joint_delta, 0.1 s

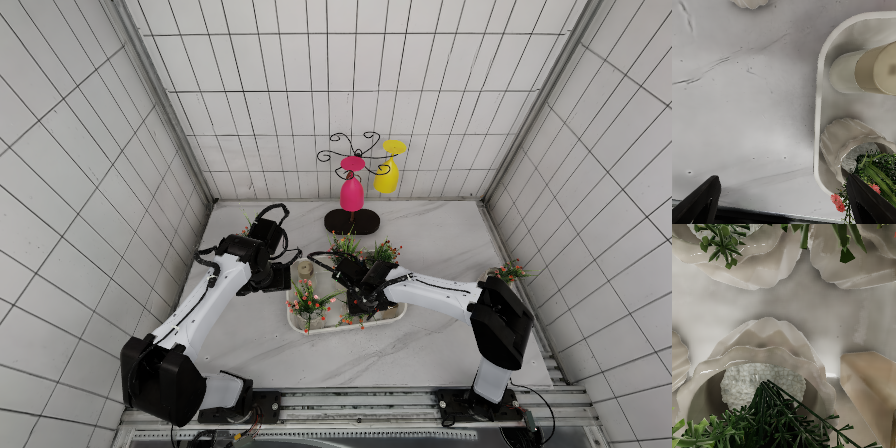R joints 54 105 76 -52 8 47, 238 -21 76, 21 3 -98, 12 -99 -1, 0. L joints -17 78 70 -71 -7 -26, 257 243 170, 21 5 -98, 13 -99 -2, 88. Camera -120 59 882, 64 0 -77, -1 -100 0

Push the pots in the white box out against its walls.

R497507504492496493500 L504540531512518540499
